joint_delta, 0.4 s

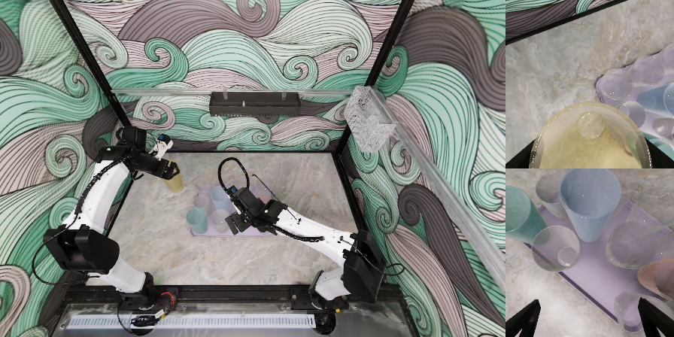R joints 53 83 64 -36 8 11, 248 -20 167, 47 36 -81, 63 -78 1, 96. L joints 0 92 97 -63 13 18, 396 262 267, 52 -23 -82, -39 -92 1, 83. Camera -130 -64 879, 65 0 -76, 0 -100 0

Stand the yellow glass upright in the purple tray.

R467447442495470470501 L412438493455461445489
